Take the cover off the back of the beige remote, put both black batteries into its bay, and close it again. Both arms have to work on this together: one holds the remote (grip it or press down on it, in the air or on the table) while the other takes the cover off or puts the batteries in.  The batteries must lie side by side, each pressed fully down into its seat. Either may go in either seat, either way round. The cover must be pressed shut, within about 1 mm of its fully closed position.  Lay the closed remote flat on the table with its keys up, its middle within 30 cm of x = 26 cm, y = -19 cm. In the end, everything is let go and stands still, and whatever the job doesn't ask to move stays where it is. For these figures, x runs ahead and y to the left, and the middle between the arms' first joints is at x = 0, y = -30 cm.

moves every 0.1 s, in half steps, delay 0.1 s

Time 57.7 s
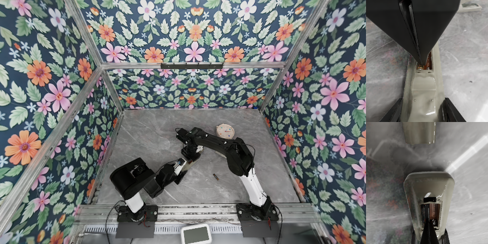C551 R507724349490599487569498427000 L500727341560552561572500430049

R492480501
R496486501
R498494501
hold
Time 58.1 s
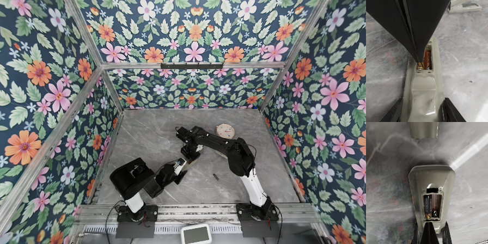C551 R506721349487598487569500427000 L500727341560552561572500430049

hold
hold
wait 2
R500504500
R500504500
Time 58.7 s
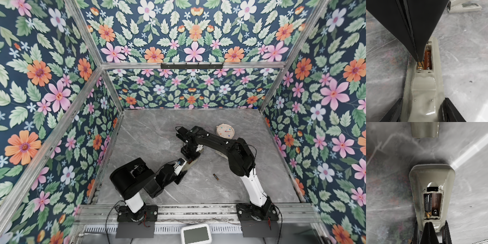C551 R506720349487598487569500428000 L500727341560552561572500430049

R500504500
R500504500
R500512500
R500520500
R502528499
R501534497
R505538496
R505538496499502496500
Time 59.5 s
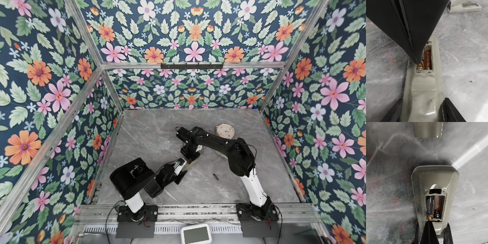C551 R506722350486598488569501428000 L500727341560552561572500430049

R508534499498502494500
R511530500499502492500
R514530504499502492500
R517530507499504492500
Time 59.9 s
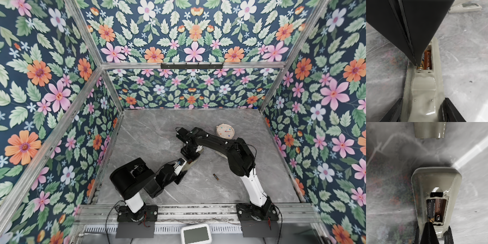C551 R506723350486598489569502428000 L500727341560552561572500430049

R520530508501504491500
R523530511502504489500
R520530508500504489500
R519530506500502489500
R518530504499502492500
R517528505499502492500
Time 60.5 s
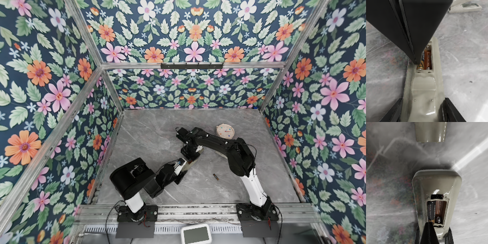C551 R506723350486599490569502428000 L500727341559552561572500430049

R516530503499502492500
R516528503499502492500
R516528503497502492500
R513522502498502494500
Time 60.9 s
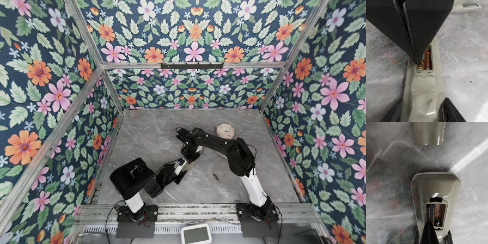C551 R507724350488599490569501428000 L500727341559552561572500430049

R510514503
R510514503
R509514501
R507514502
R509514501
R509514501
R509514501
R509514501
R509514501
R509514501
R504486501
R500460500500500500500
R512434492499492498500
R524412485501486497500
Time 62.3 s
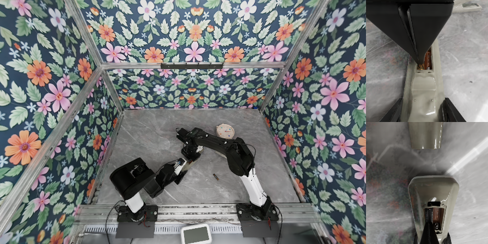C551 R508724350489599489569499428000 L500727341559552561572500430049

R544420469501472497500
R561428457501460497500
R552434462503466501500
R556444461502462499500
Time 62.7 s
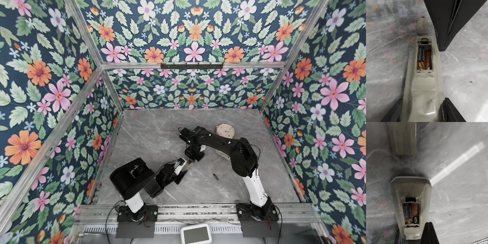C551 R515720347496599486577494436000 L500727341559552561572500430049

R558454460502458499500
R551460463500462500500
R553458464501460502500
R555458464501456504500
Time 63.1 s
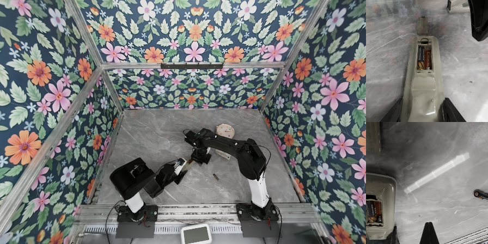C551 R525719341503598483586489451000 L500727341559552561572500430049

R546460469501464504500
R537460474502460506500
R534462477500454506500
R536466475498448507530
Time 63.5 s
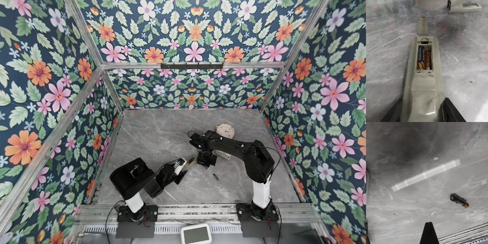C551 R533718336508598481594487467000 L500727341559552561572500430049

R531464479497444510530
R521464482498442511519
R517466483496442512500
R514466485496440512500
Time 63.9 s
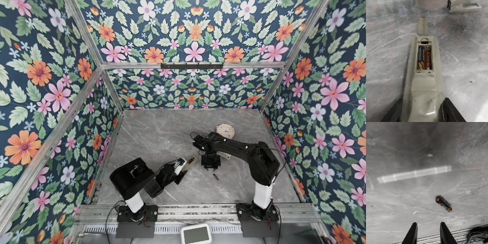C551 R538718334511598481599488492029 L500727341559552561572500430049

R510468486496440512500
R510466486494442513500
R510466486494442513500
R510466486495442515500
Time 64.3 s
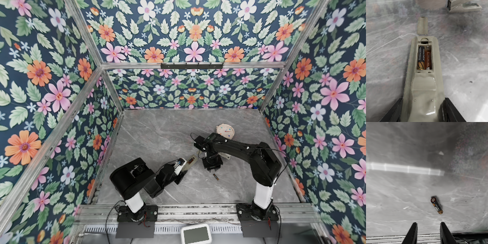C551 R539718333513597480598491520029 L500727341559552561572500430049

R510468486495442515500
R509478484495444515500
R506486487494448513500
R501486491498460511500
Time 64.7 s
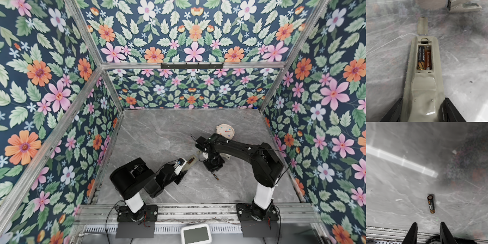C551 R542718331515597479589496545029 L500727341559552561572500430049

R494488496500474513500
R491490499501486510500
R490492497503492509500
R489494500503496509500
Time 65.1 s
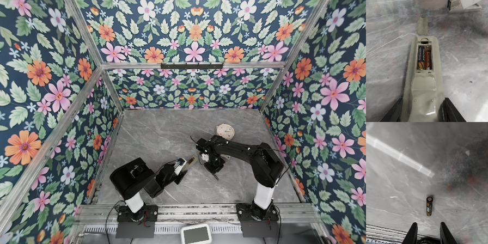C551 R542720331516596479583499556029 L500727341559552561572500430049

R490496497503496508500
R489496498503498508500
R489490498503498508500
R489488498500498506500
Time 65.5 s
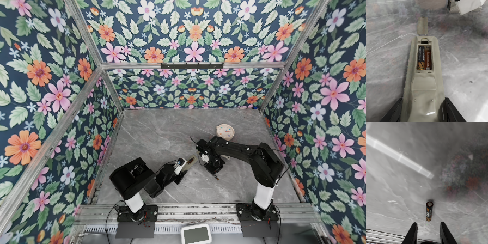C551 R542722331515597479582499557029 L500727341559552561572500430049

R489484498500498506500
R489484498500498506500
R490484497500498506500
R490484497500498506500
R490484497
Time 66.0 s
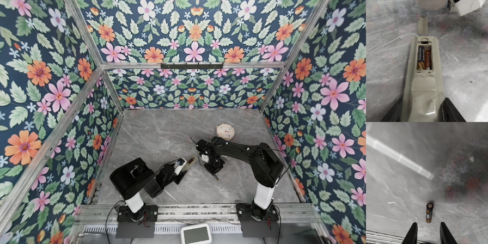C551 R542723331515597480582499557029 L500727341559552561572500430049

R490484497
R490484497
R493484498
R494486500
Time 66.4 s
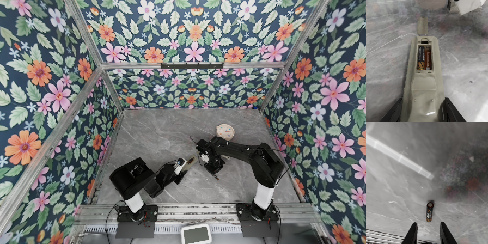C551 R542722331514597480582500557029 L500727341559552561572500430049

R496492499
hold
hold
hold
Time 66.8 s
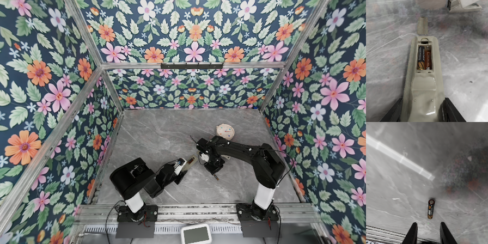C551 R541720331513597480582501557029 L500727341559552561572500430049

hold
R501514502500504500500
R503526503500506500500
R503526503500506500500
R505534502499508498500
R507538502499510498500
R510540503499510496500
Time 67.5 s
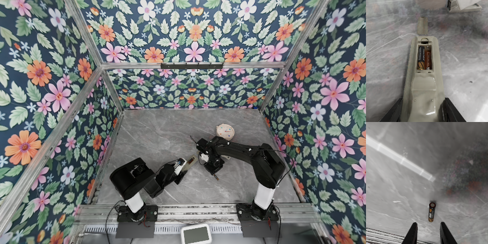C551 R541722331511598481582502557029 L500727341559552561572500430049

R509542501499510496500
R507542502497508497500
R508538499496506495500
R508538499496506495500
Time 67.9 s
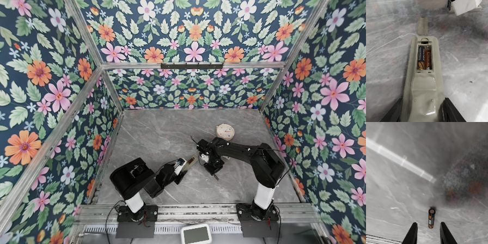C551 R541724332510598482583502556029 L500727341559552561572500430049

R510540499496506495500
R509536497496506495500
R509532497496506495500
R509528497496506495500
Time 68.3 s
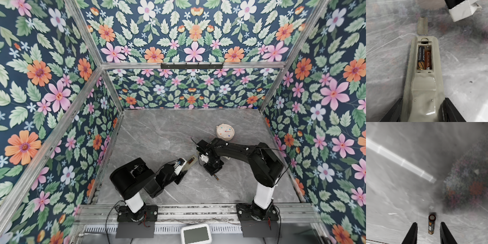C551 R541726332510598482583502555029 L500727341559552561572500430049

R509526497496506495500
R511526496496506495500
R511526496496506495500
R511522496496504495500
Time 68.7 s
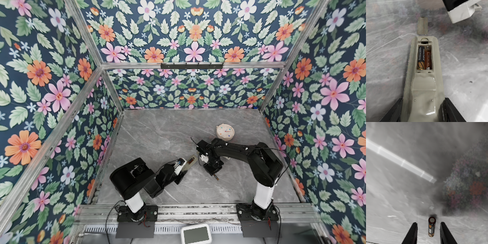C551 R541727332511598481584502555029 L500727341559552561572500430049

R506512498
hold
hold
hold
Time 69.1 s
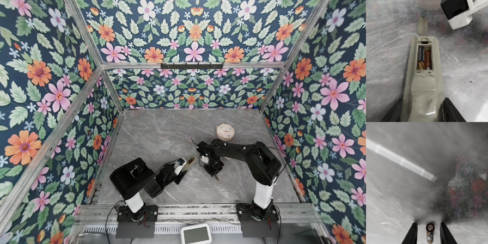C551 R542729332512597480585501553029 L500727341559552561572500430049

hold
R502482499
R500466500
R500450500
R497438503
R496446506
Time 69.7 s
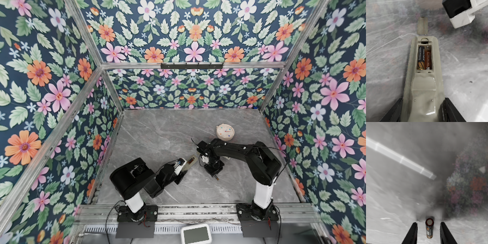C551 R542728331513597478585501553029 L500727341559552561572500430049

R499456503
R498470501
R499474503
R495476504
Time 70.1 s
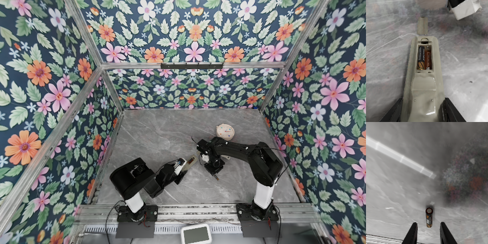C551 R543725331513597478585500553029 L500727341559552561572500430049

R496476506506500504500
R494478506506500504500
R495484504
R497494503
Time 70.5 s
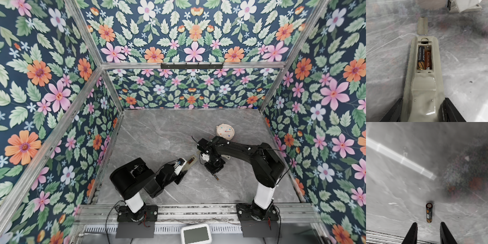C551 R542722332512597480585501553029 L500727341559552561572500430049

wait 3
R500516500
R501526502
R503532501
R504538499
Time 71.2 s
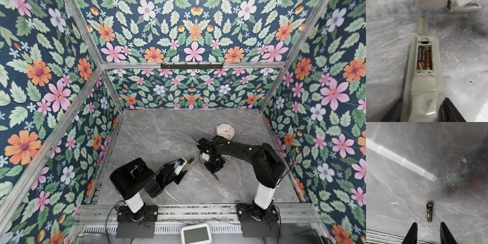C551 R542722332511598481585501553029 L500727341559552561572500430049

R506540498
R506540498
R506536498
R506536498
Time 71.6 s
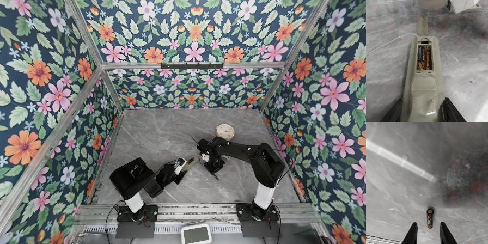C551 R541724332510598481585501553029 L500727341559552561572500430049

R506538498
R507538495
R509534495495500498500
R507528495
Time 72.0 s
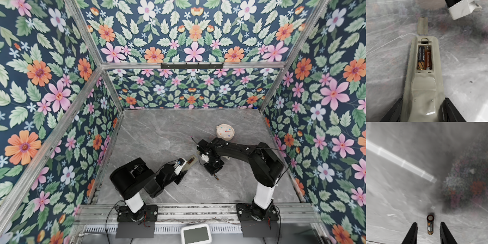C551 R541726332510598481585501553029 L500727341559552561572500430049

R508524497
R507522495
R509522495496498495500
R509524495496498495500
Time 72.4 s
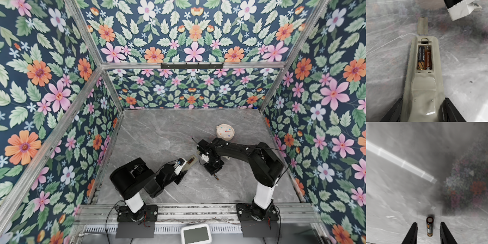C551 R541727333510598482585501553029 L500727341559552561572500430049

R507520495
R505512496
hold
hold
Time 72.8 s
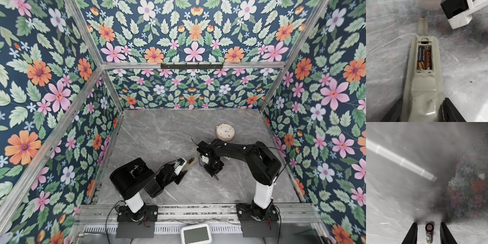C551 R542729332512597480585501553029 L500727341559552561572500430049

hold
hold
R500482500
R500464500
R500450500
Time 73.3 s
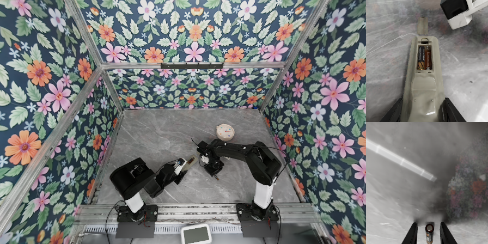C551 R542729332512597479585501553029 L500727341559552561572500430049

R497438503
R496446506
R497458503
R500470500
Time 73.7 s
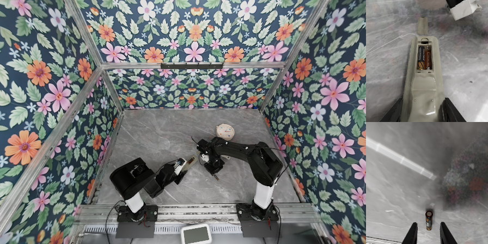C551 R542725332512597479584501553029 L500727341559552561572500430049

R499476503
R497476503
R496478506
R495486504
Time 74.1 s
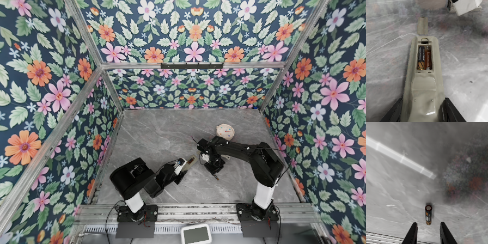C551 R542723332512597479585501553029 L500727341559552561572500430049

R499494503
hold
hold
hold
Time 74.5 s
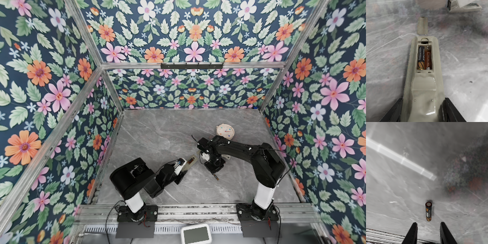C551 R542721332512597480585501553029 L500727341559552561572500430049

hold
R500514500
R501524502
R501532502
R502538499
R505540496
R505542496
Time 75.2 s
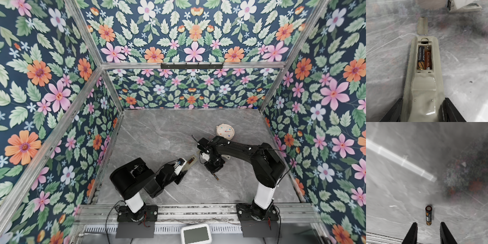C551 R542723333510598481585501553029 L500727341559552561572500430049

R505536496
R505538496
R506538494
R508538493494500496500
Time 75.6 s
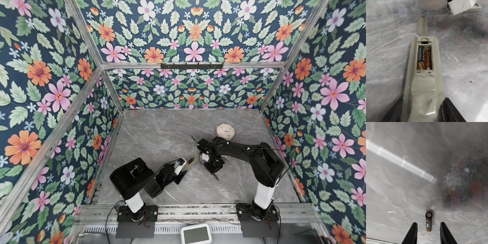C551 R541725333510598482585502553029 L500727341559552561572500430049

R508534493494500496500
R506528494
R506524492
R506524492
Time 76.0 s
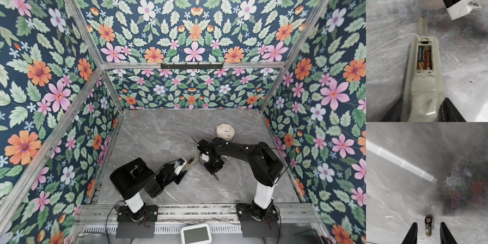C551 R542726333510598481585502553029 L500727341559552561572500430049

R507524491
R506520492
R502512495
R500504500
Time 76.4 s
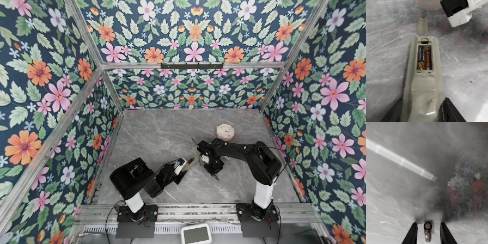C551 R542729332512597479585501553029 L500727341559552561572500430049

hold
hold
hold
R501500497500500500476
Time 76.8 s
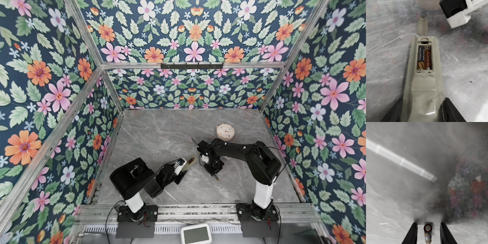C551 R542729332511597480585501553029 L500727341559552561572500430049

R501500497500500500476
R501500497500500500490
hold
hold
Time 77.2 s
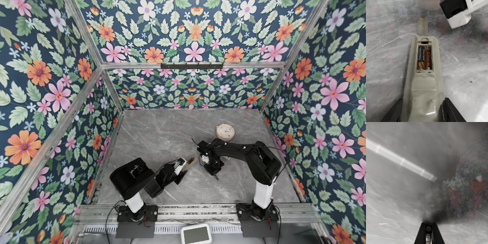C551 R542730332511597479585501553009 L500727341559552561572500430049

hold
R500474500
R500448500
R495416504502506499500
R485388512506512500500
R476400521513526500500
R475428519513540495500
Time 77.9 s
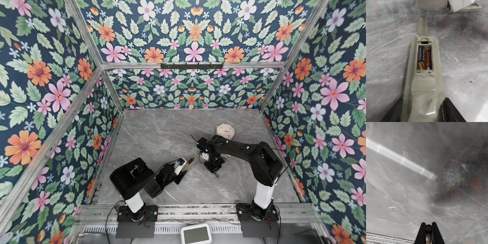C551 R541721334511597480586501551009 L500727341559552561572500430049

R474460518512548492500
R471476521514552491500
R465486527516554492500
R466490529516556492500
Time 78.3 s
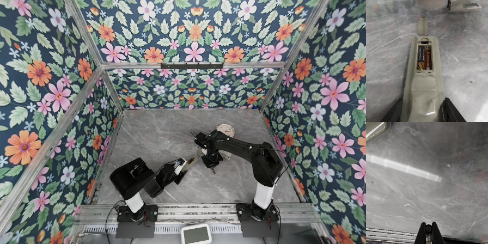C551 R537715337509598483595497532009 L500727341559552561572500430049

R463488532519556493500
R460488536519556493500
R460488537519558493500
R462488537520558495500
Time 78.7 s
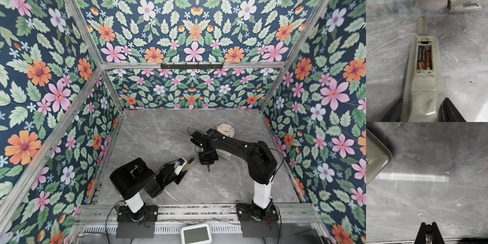C551 R532715341508599488599493507009 L500727341559552561572500430049

R464488536520558495500
R463488534520558495500
R462488537520558497500
R462488537520556497500
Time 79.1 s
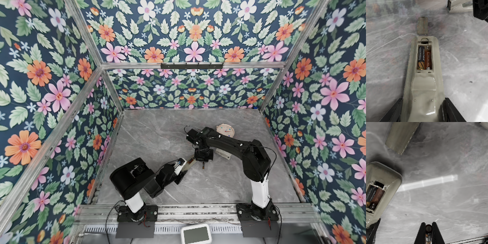C551 R527714346507599493598491480009 L500727341559552561572500430049

R464488536521558499500
R462488537521558499500
R462488537521558499500
R460488537519558500500
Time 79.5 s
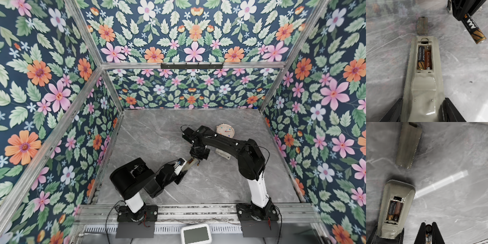C551 R522714350507600498589493455009 L500727341559552561572500430049

R466492535519554500500
R469494532519550500500
R481494524515536499500
R487502517513524500500
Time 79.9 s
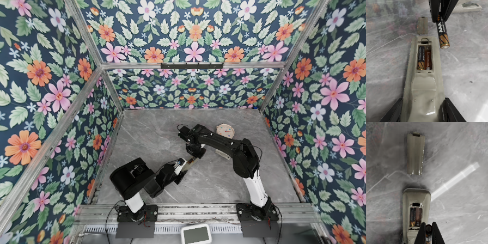C551 R518714354506600502576497435009 L500727341559552561572500430049

R492506513510516499500
R492510513510512499500
R494510513508508499500
R495514510508506497500
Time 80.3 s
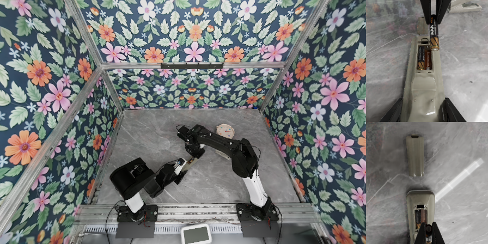C551 R517715354506600504571498429009 L500727341559552561572500430049

R495516510508504497500
R495520510508504497500
R496520508508502497500
R495514510508502497500
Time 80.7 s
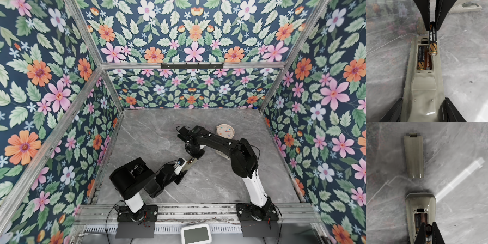C551 R517718354506600504570498429009 L500727341559552561572500430049

R493506511508502499500
R493502511508502499500
R495500510508502497500
R496500508508502497500
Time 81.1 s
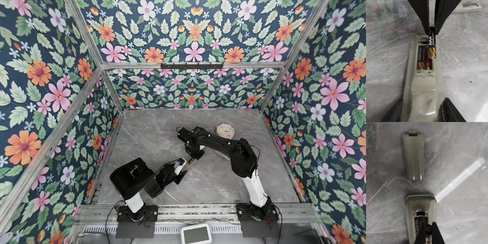C551 R517719354506600504570499429009 L500727341559552561572500430049

R496500508506502498500
R496500508
R496500508
R496498506
